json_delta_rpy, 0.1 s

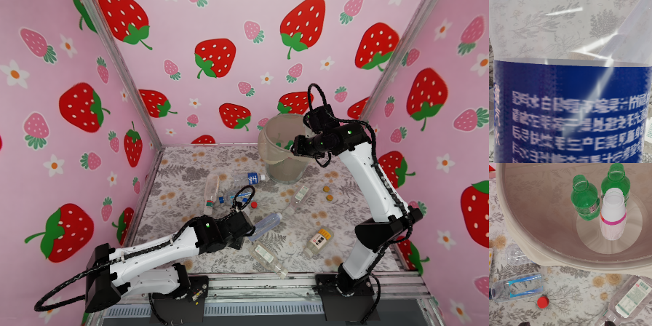R 386 -142 344, 56 21 -80, 2 -97 -24, 47. L 151 103 148, 41 -19 -89, -34 -94 4, 56. Camera -118 62 883, 64 0 -77, -1 -100 -1

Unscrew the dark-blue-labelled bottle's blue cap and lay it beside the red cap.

{"right": {"position": {"x": -10.4, "y": 2.9, "z": -2.0}, "rotation": {"roll": 0.8, "pitch": 0.6, "yaw": 1.3}, "grip": 0.51}, "left": {"position": {"x": -0.3, "y": -0.4, "z": 0.8}, "rotation": {"roll": -0.7, "pitch": -2.3, "yaw": -3.2}, "grip": 0.56}}
